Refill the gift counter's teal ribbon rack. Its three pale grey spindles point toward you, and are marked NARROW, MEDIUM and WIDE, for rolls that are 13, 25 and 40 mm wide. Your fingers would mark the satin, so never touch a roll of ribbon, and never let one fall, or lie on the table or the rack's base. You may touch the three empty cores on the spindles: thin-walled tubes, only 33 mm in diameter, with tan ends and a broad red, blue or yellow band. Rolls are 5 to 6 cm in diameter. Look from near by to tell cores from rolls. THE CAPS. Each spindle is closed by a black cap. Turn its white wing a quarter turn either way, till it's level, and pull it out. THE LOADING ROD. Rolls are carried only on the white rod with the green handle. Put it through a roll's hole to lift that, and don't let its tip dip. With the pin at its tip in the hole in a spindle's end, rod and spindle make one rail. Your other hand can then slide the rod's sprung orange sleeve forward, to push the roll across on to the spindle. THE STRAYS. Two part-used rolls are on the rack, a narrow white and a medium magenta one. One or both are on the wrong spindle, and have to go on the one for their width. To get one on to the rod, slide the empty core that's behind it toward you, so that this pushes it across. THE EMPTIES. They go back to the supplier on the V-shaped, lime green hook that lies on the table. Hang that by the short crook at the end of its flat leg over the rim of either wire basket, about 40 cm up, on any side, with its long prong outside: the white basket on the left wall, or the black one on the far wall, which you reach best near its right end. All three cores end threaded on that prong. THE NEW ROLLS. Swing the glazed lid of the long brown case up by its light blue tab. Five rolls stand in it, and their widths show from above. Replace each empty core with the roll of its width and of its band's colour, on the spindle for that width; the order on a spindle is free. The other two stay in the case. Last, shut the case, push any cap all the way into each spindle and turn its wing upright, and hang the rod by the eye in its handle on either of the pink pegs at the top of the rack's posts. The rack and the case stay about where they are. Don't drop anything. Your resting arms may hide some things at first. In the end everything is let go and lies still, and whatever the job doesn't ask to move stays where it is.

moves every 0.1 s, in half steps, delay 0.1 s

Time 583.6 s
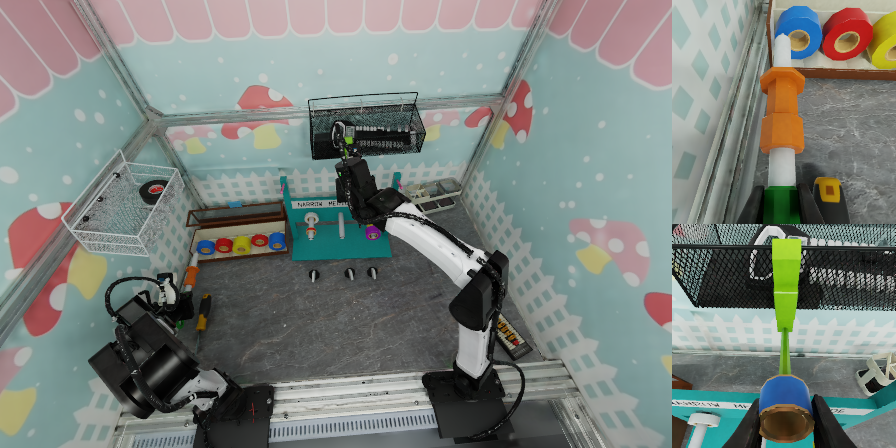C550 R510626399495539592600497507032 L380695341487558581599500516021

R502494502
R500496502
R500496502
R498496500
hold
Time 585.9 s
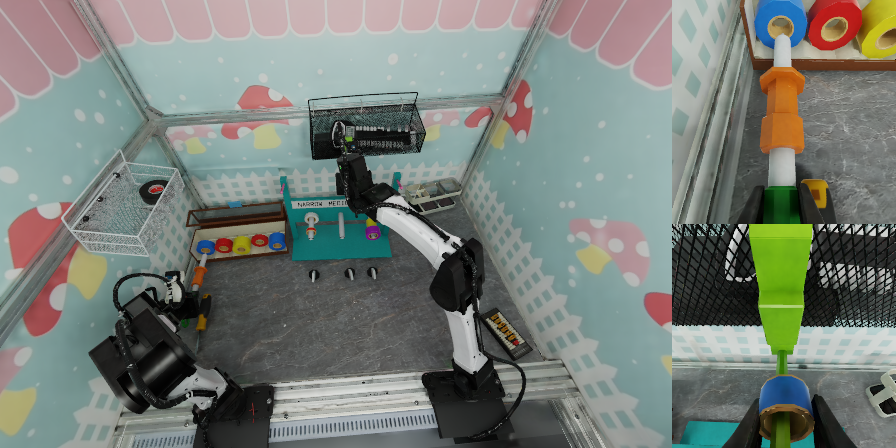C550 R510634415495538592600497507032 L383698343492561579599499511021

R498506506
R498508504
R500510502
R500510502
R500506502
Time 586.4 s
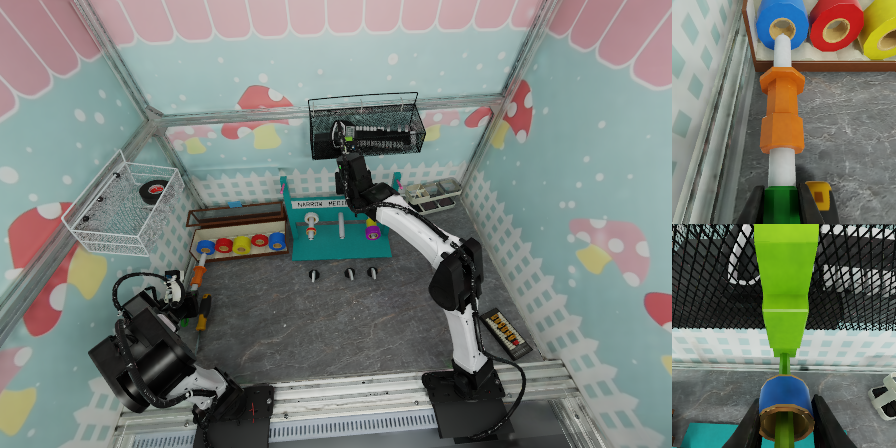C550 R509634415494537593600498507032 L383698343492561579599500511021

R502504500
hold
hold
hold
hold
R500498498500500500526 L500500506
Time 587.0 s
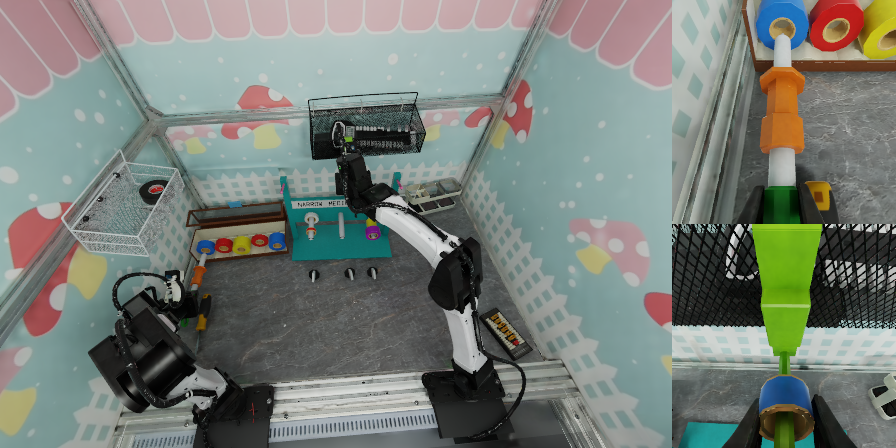C550 R509635416494538592600497507032 L383698343492561579599500511021

R500500498500500500526 L499500512502500500490
R500500498500500500518 L497498518
L497496520
R506480476502502502500 L495492522
R509460453504502504500 L493490522504496504490
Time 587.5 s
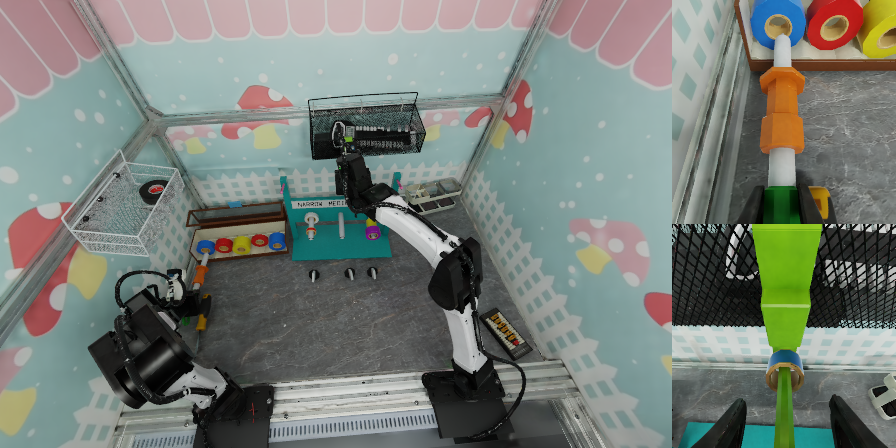C550 R509635416494538592600497507057 L383699345493562578600499509021

R513452433504502504500 L491492515504496504490
R514430419508504507500 L491492511504496504490
R502428414513504509500 L489492507
R494444417513506509500 L492492505
R465488423520508507500 L491492507
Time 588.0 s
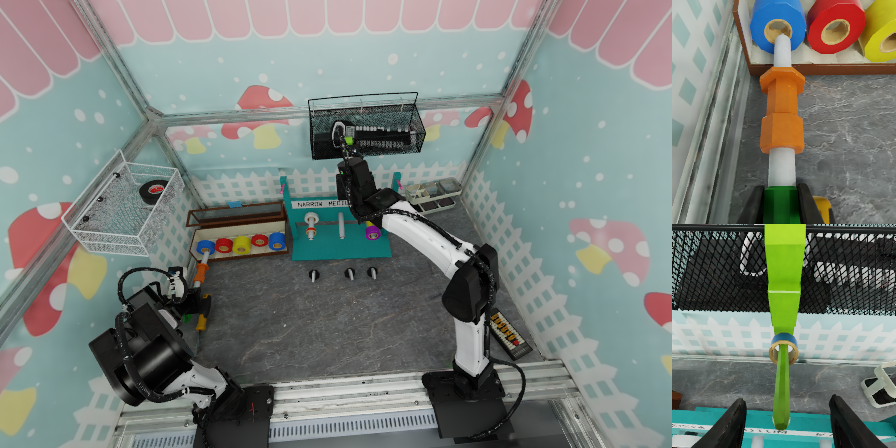C550 R510631405493537593600497508057 L383699347493562578600500510021

R441518428528508508500 L494492506
R417554424532508508500 L494492506
R405566423537508511500 L496494504
R409562428543512517500
R412574436543514517500
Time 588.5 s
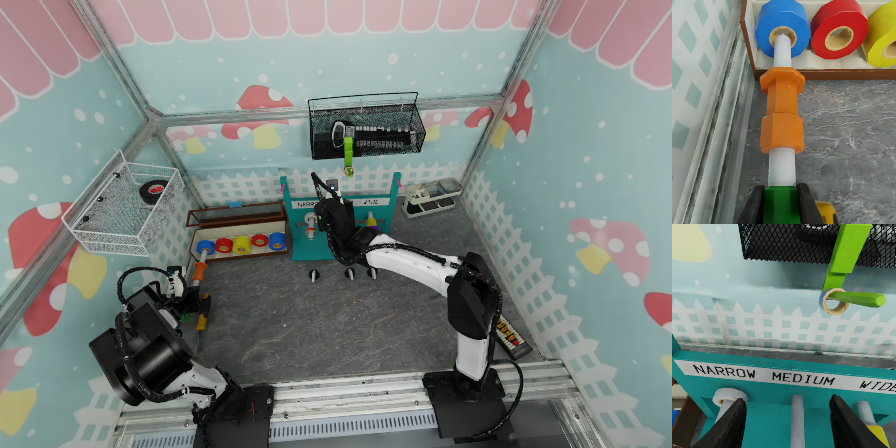C550 R494644388491525596599495510057 L382698347491561579599501511021

R428594445537514517500
R441602450533514516500
R462588465529512516500
R475576478527512518500
R489554487519510513500
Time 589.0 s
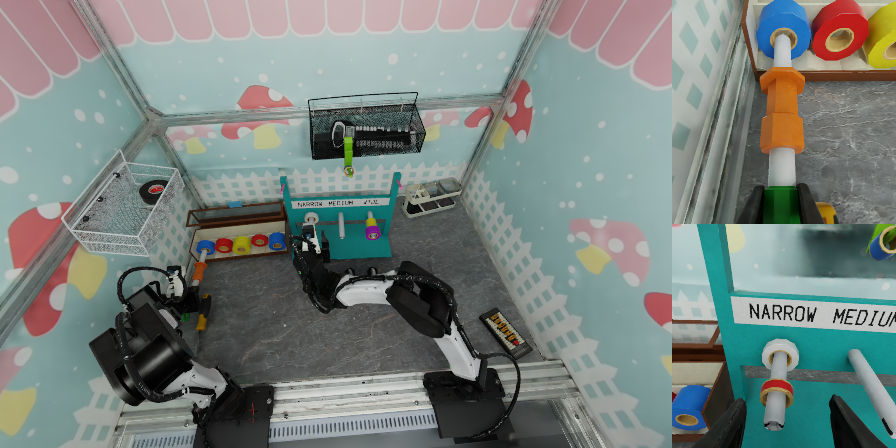C550 R478667378493507599600497508057 L382698347491561579599501511021

R497540492513508511500
R499516490508506507500
R499504490506504506500
R497502490
R497506490
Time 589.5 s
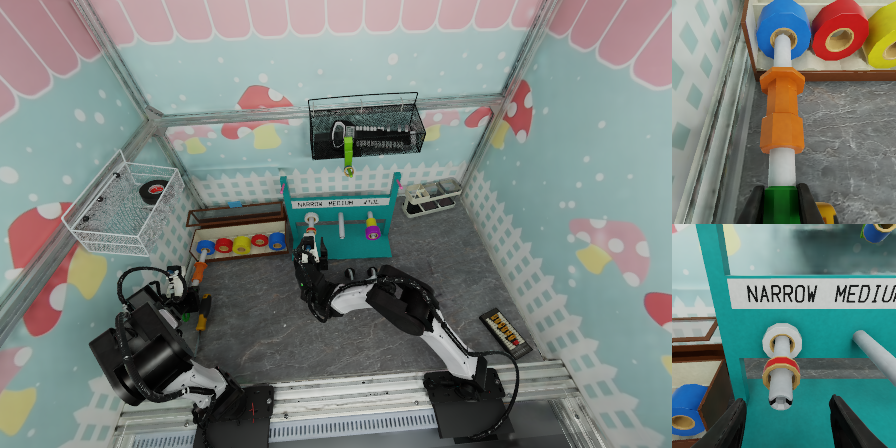C550 R478673378496500600600501504057 L382698347491561579599501511021

R497510490
R495512490
R495514492
R496512496
R500504500
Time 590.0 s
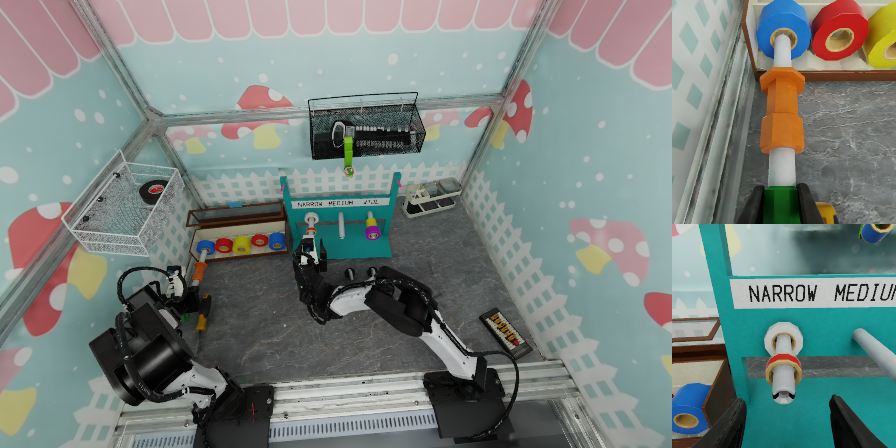C550 R477674377496499600600502504057 L382698347491561579599501511021

hold
R502496500
R500496500
R500496502
R500496500
R500496500
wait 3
R499496514 L500500504
R498496528500498500500 L499498508
R495498540 L499498512
R497506548 L501498514
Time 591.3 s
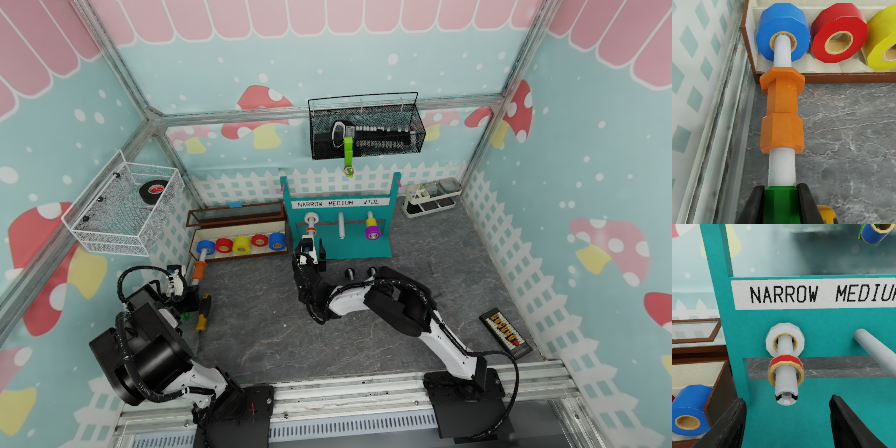C550 R477673378497499600600504503057 L382697348491560579599501511021

R498518552496498494500 L499502510
R496524552497498492500 L499502508
R495524544497496492500 L498500506
R493520538496496494500 L498500504
R494520524496496494500 L498502504
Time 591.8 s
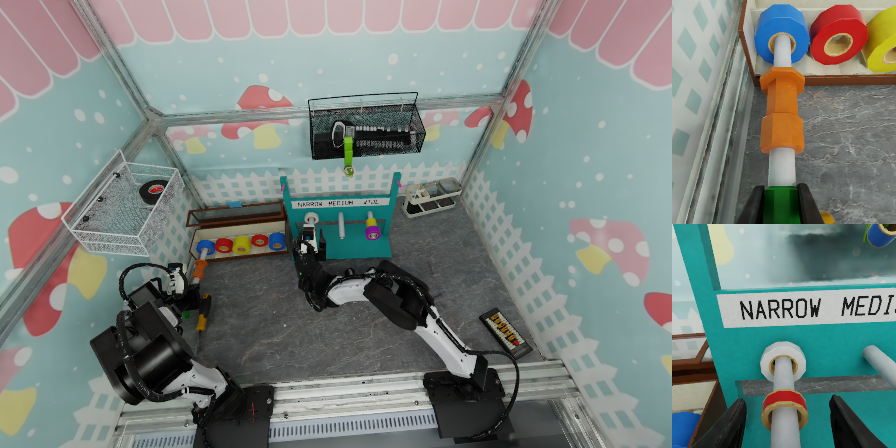C550 R477671386498498600600504502057 L382697349491561579599501511021

R495518516496496494500 L498502504
R495522508496496494500
R497522508496496494500
R497520508496496494500
R498520506496496494500
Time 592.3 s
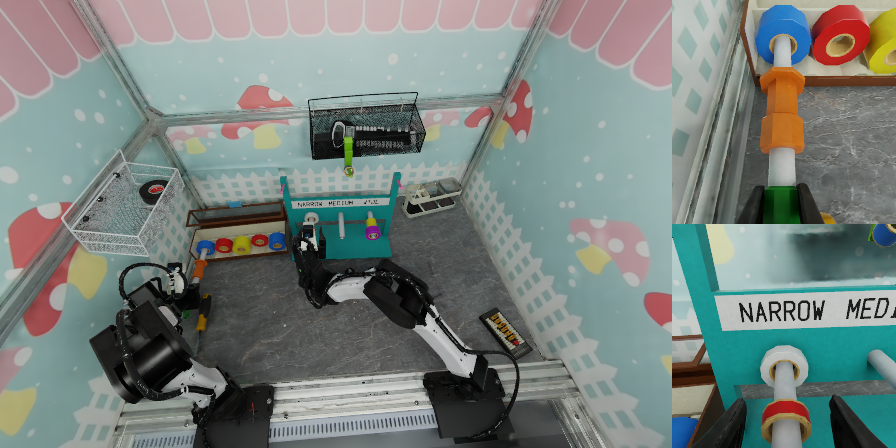C550 R476671388498498600600504502057 L382697349491561579599501511021

R500520506496498496500
R500514504
R500508502
hold
hold
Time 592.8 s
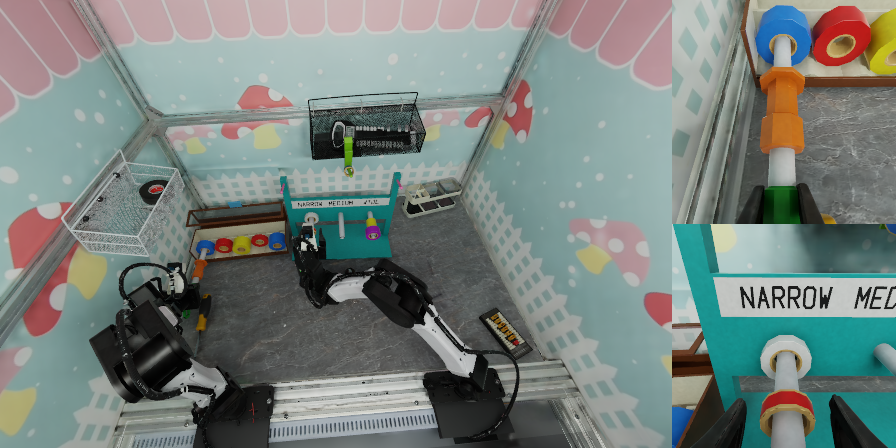C550 R476675389496500600600501504057 L382697350490561579599501511021

R500496500
R500496500
R500496500
R500496500
R500496500
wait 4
R500498500500500500465 L499500514504500498490
R500498500500500500465 L496500528506500500490
R500498500500500500481 L495502538508500501490
R500498500500500500490 L491500543510500501490
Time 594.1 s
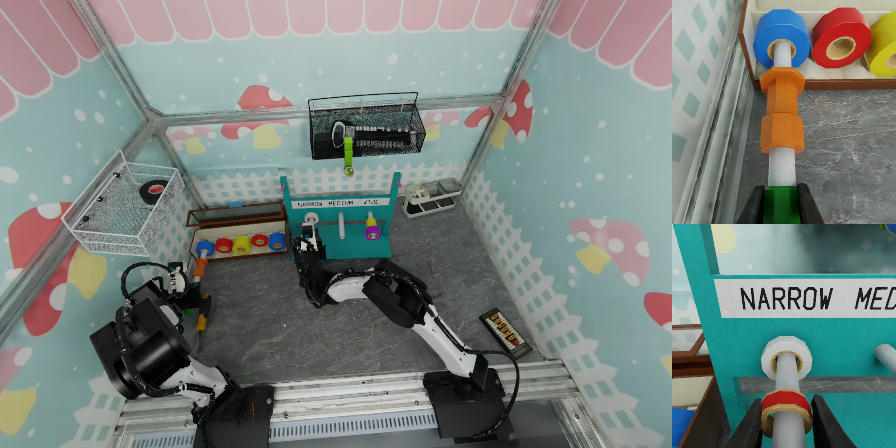C550 R476674389496500600600501504032 L382698351491560580599500511021

R500498500500500500490 L487494543510498503490
R500498500500500500490 L485494541510498503490
R503486480502500502490 L488478531512498503490
R505472460504500506490 L490466523514498505490
R508476442 L494454504516498505490
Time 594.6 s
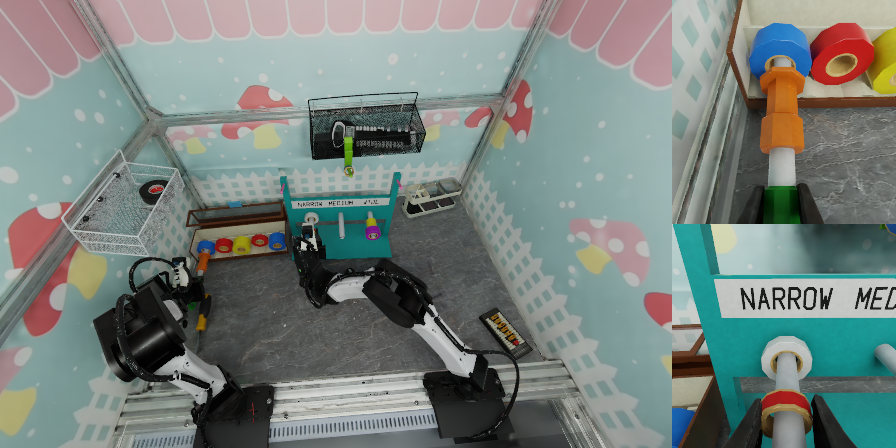C550 R476674389496500600600502504032 L382699358492556582599499510021

R509478426502502504490 L497446488518500505490
R507480426498502500490 L504442468516500503490
R510482437496502498490 L509442455514502503490
R521464457488498493490 L514442441510502501490
R532446472481498489490 L519448431506502498490
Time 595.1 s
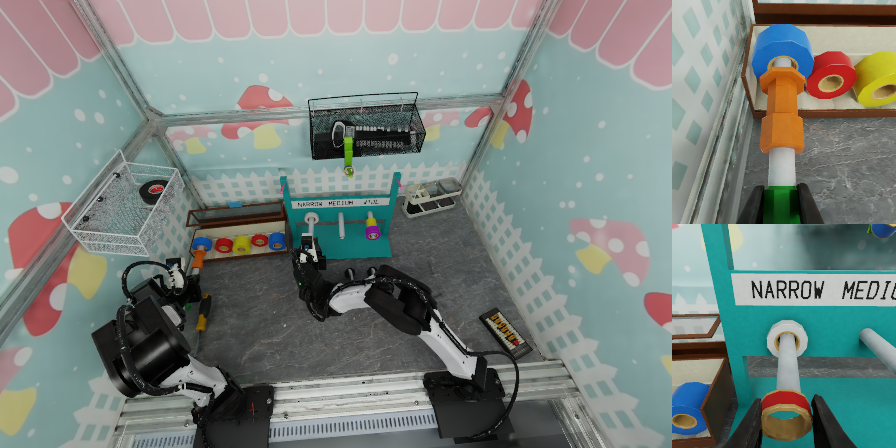C550 R476674379495501600600501505032 L382693355491550586599500511021

R548414495477498490490 L538458438502504494490
R557396512476496492490 L558466450499506492490
R574392525473496490490 L586476470495510488490
R592396538469498488490 L606482479493512483490
R595388541467496490490 L621484488493512482490
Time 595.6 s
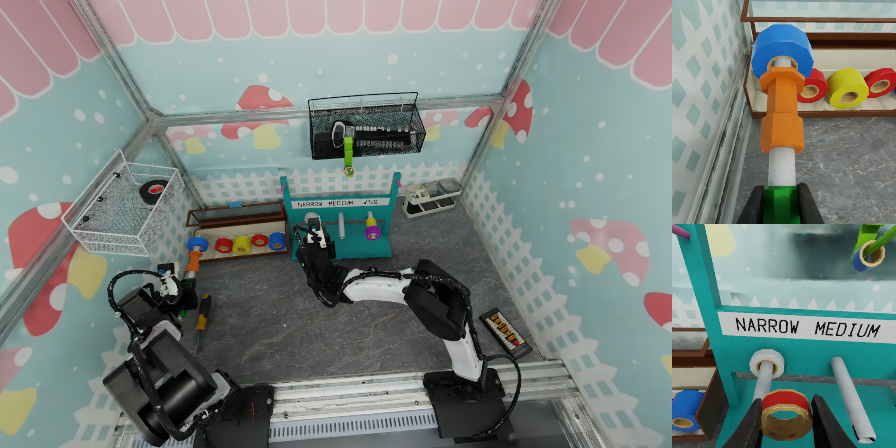C550 R483659378494513599600497507032 L387681346491545589599500510021

R598380537466496492490 L623486488491508479490
R592384530468496494490 L615488488491504481490
R588394526470496496490 L607488489491500481490
R575418521474494494490 L595490490491498483490
R563434516476494494490 L585492492491496483490
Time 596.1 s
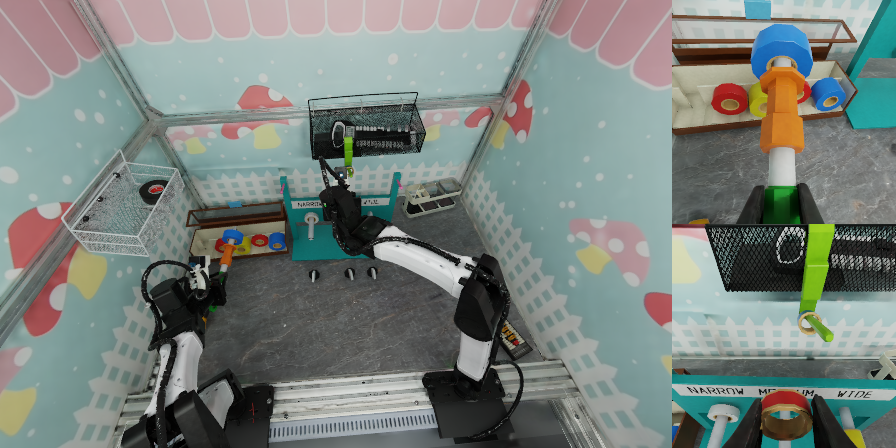C550 R503631392496529596600499505032 L417673347510543590599492493021

R543462521484496497490 L569494495493494485490
R524482530490496499490 L556496498493494487490
R508516533492496495490 L540498501495492492490
R498538534490498493490 L530496502496492494490
R495536522492498493490 L516492503498490498490
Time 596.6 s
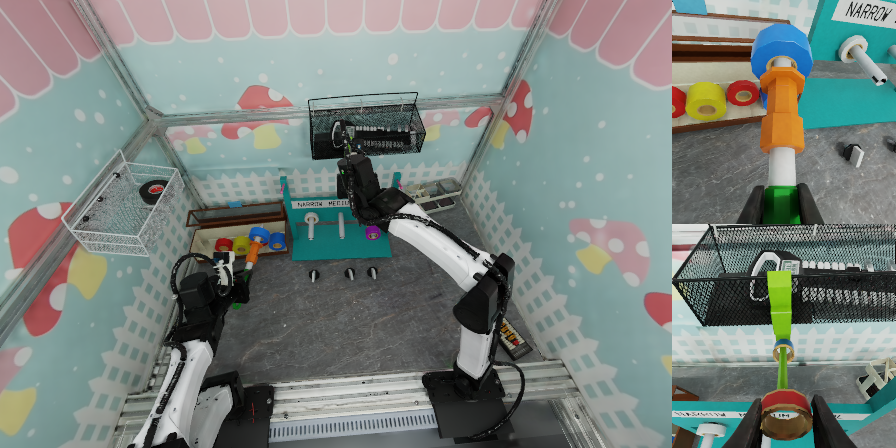C550 R510622398495534594600501505032 L435671347521544587597483485021

R495516510 L508488503502490500490
L494488504502490500490
R502492500 L486488503504488502490
R502494500 L484488503504488504490
R502494500 L484488503504490504490
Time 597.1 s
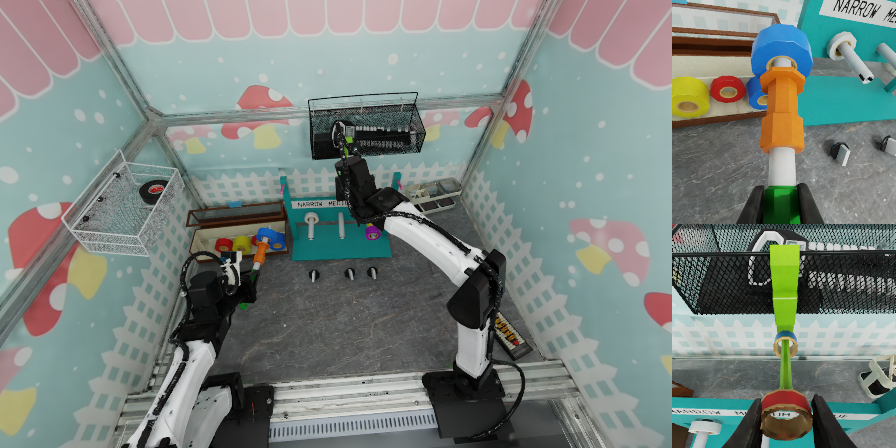C550 R510626400495537593600499506032 L439671347523545586597480484021

R502494500 L484488503504490504490
R502494500 L484486503504492504490
R502494500 L488488503504492504490
R502494500 L490490501504494502490
R502494500 L494492502
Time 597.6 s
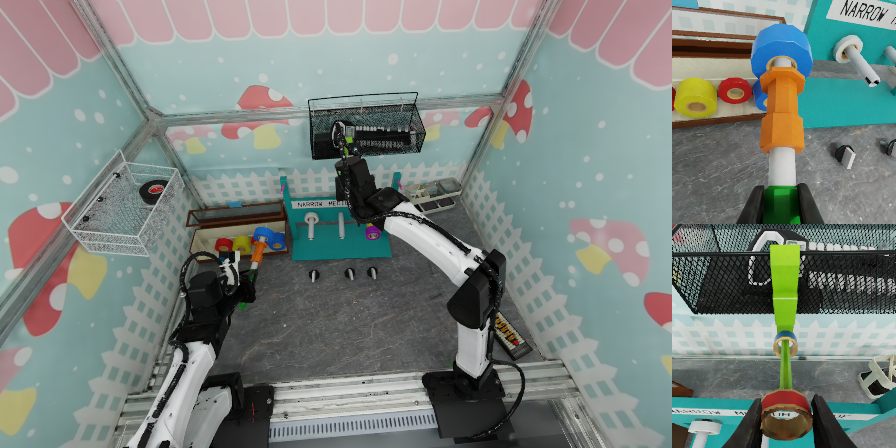C550 R510626400495537593600499506032 L438670347520545587597481488021

R502494500 L496494502
R502494500 L500496502
R502494500
R500494500
R500496498
R500496498
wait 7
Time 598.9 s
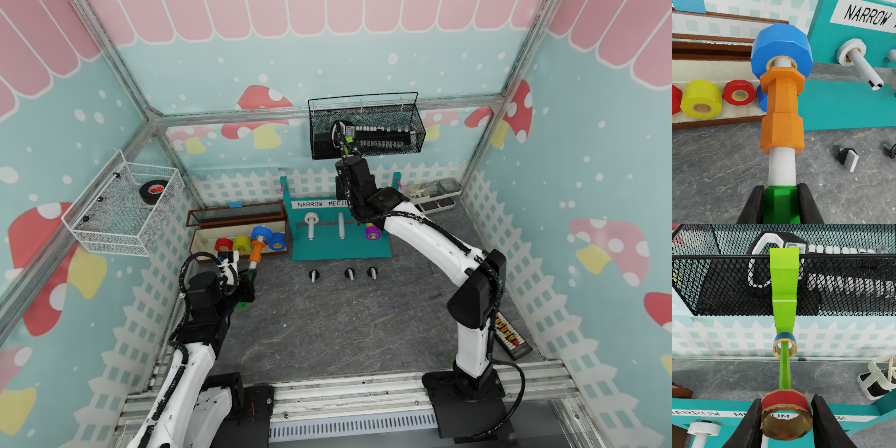C550 R510625400495537593600499506032 L437670347518544588598482489021

R502504506
R501508512
R501514522
R500520530
R495530544
R488540553498496498490
R484552563496496498490
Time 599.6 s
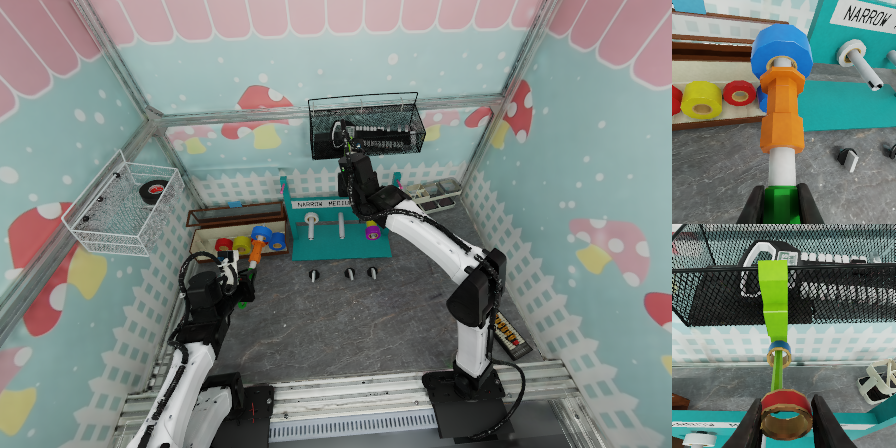C550 R511624403496535594600500505032 L437670348518544588598482489021

R483560569496496498490
R485568577
R490580582494500498490
R491572549490498493490
R485556521491494491490
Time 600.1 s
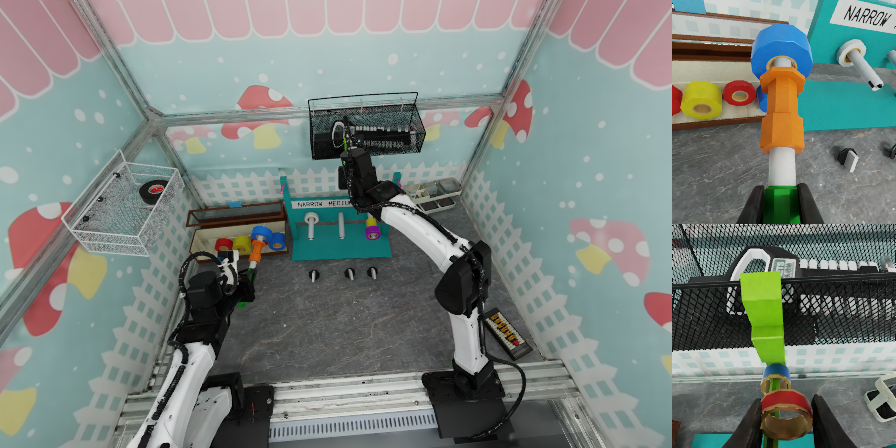C550 R512627414496532595600502503032 L437670348518544588598482489021

R483546509490494493490
R483546509490494493490
R483546509490496493490
R483546509490496493490
R485546507490496493490
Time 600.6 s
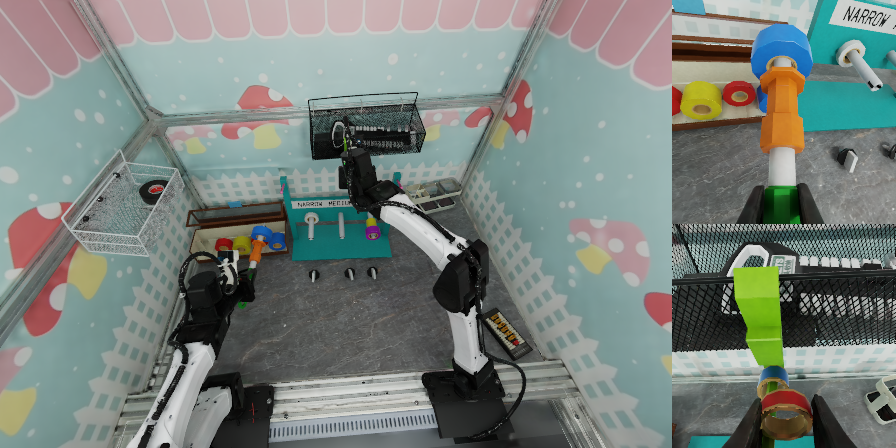C550 R512628415496532595600501504032 L437669348518544588598482489021

R490544505490496493490
R492542501490496493490
R492540499490496493490
R494540500488496493490
R494538498488498493490
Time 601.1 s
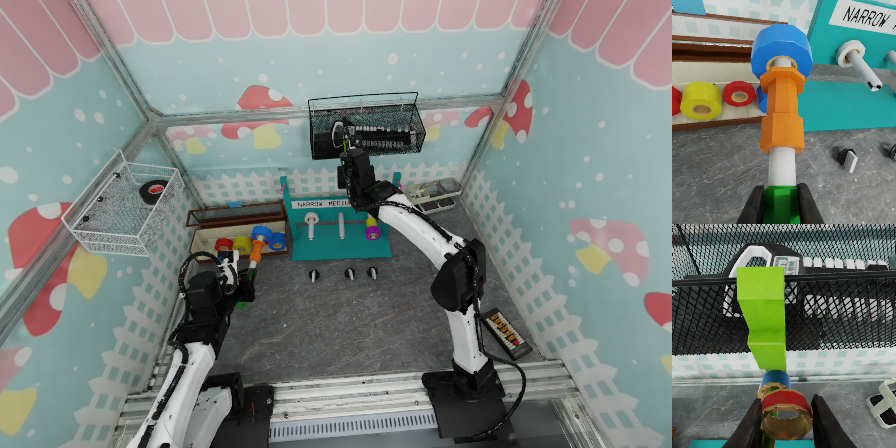C550 R511628416496531595600501504032 L437669348518544588598482489021

R494538498488498493490
R494534498490498495490
R496532496490498495490
R496532496490498495490
R496532496490498495490
R496532496490498495490
R496532496490498495490
R494532496490498495490
R494532496490498495490
R494532494490498495490
R494532494490498495490
R499514482492498497490
R504496468496500500490
R503498458
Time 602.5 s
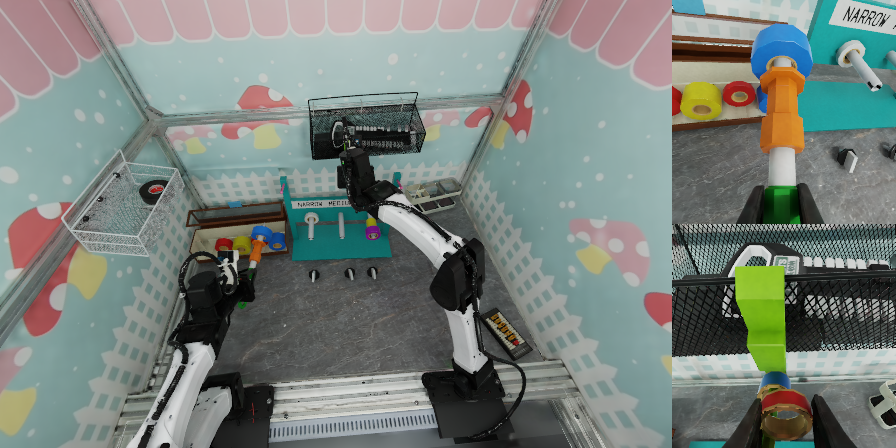C550 R511629417496531595600501504032 L437669348518544588598482489021

R502498448494498498490
R500498440490498495490
R494498433490498493490
R491500429488498493490
R489504423489496491490
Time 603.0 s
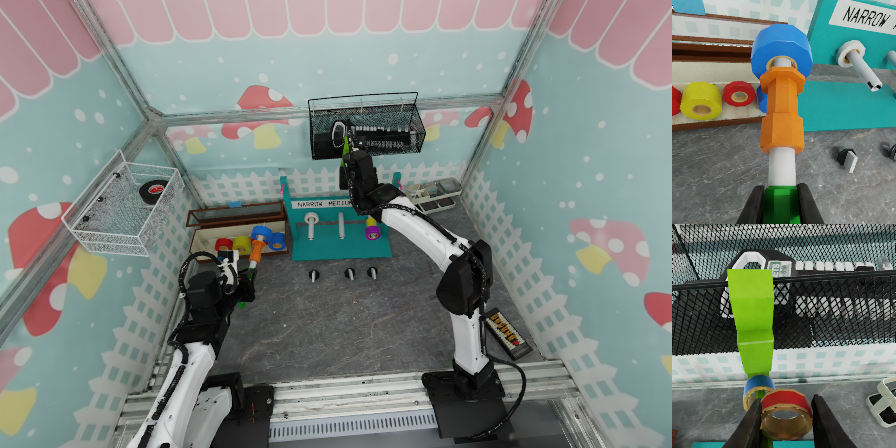C550 R512627415496529596600503503032 L437669348518544588598482488021

R487508419487496491490
R486512417485494489490
R482518415481494487490
R482524411479492485490
R480530406477492482490
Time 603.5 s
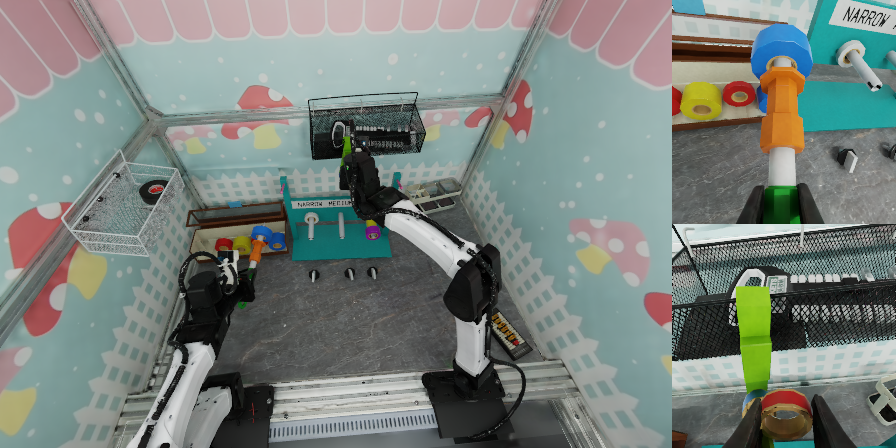C550 R513623410497525597600507501032 L437669348518544588598482488021

R481534402475490478490
R482536405474490476490
R484540407472490474490
R484542409470490472490
R486540409470490472490
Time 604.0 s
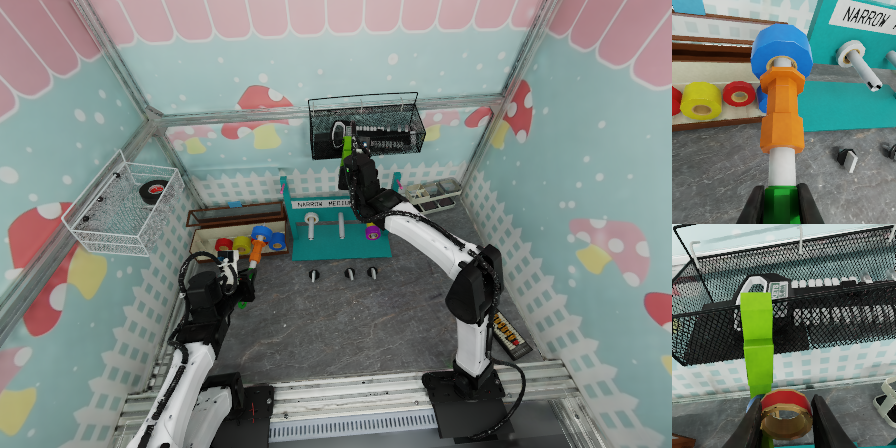C550 R512622409497522598599512501032 L437669348518544588598482488021

R486542409470490470490
R484542409470490470490
R484542409470490470490
R486542409470490470490
R486542409470490470490
R486542409470490470490
R486542409470490470490
R486542409470490470490
R486542409470490470490
R500500500500500500490
hold
R500498504
R498488498
R497476488
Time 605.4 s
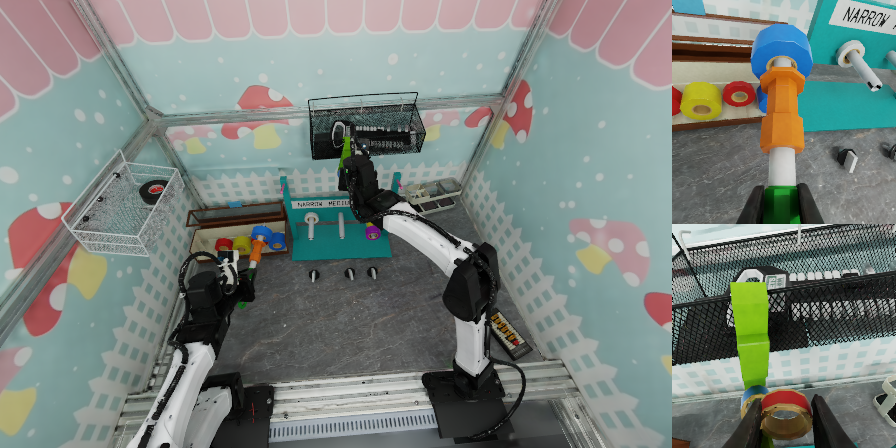C550 R512625412498523597599511500032 L437669348518544588598482488021

R497470484
R499470482
R499470482
R499470482
R501464484
R503458486
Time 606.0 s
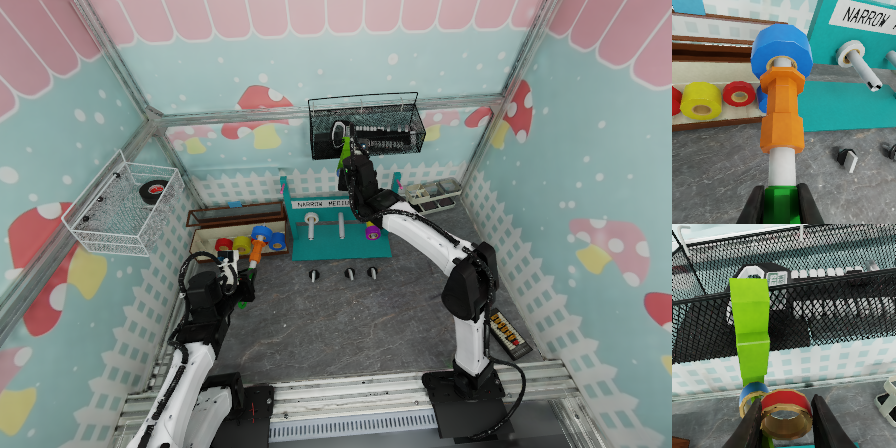C550 R512626412497524597599511501032 L437669348518544588598482488021

R503456488
R503452492506502502490
R502450494508502503490
R502450498508502505490
R504448504510504507490
